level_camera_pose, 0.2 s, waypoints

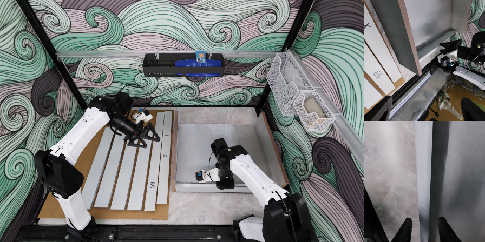R 164 795 317, 0 100 1, 2 -1 100, 35. L -133 630 421, 72 67 -19, 64 -74 -18, 92. Camera 895, -1 76 65, 100 1 0
R541699329500600501502499600035 L467658355572567481564426482092

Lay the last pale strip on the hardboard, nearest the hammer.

R541706329500600502502498600036
